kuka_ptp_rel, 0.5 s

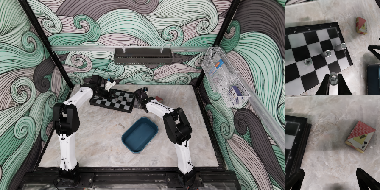R joints 31 120 89 -26 21 31, 477 -86 100, 64 -4 -77, -9 -100 -2, 91. L joints -8 126 107 -41 34 9, 512 132 137, 33 -61 -72, -53 -75 39, 14. Camera -131 -64 909, 65 -1 -76, 0 -100 1

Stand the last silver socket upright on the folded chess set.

R: PTP_REL {A1 -4.04, A2 12.91, A3 21.01, A4 -18.36, A5 5.28, A6 14.59}
R: GRIP(92.4)
L: PTP_REL {A1 0.18, A2 -1.86, A3 -5.82, A4 11.05, A5 -15.41, A6 0.91}
L: GRIP(0.0)
